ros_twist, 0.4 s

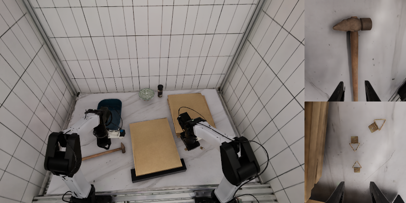R 291 -200 61, 9 -9 -99, -91 -41 -5, 42. L 273 265 76, -15 -5 -99, -94 -29 15, 31. Camera -113 1 919, 65 1 -76, 2 -100 0

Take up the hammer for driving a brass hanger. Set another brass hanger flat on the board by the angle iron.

right_twist: {linear: {x: 0.001, y: 0.000, z: 0.000}, angular: {x: -0.01, y: 0.00, z: 0.00}}
right_gripper: {position: 0.042}
left_twist: {linear: {x: 0.000, y: 0.000, z: 0.000}, angular: {x: 0.00, y: 0.00, z: 0.00}}
left_gripper: {position: 0.032}
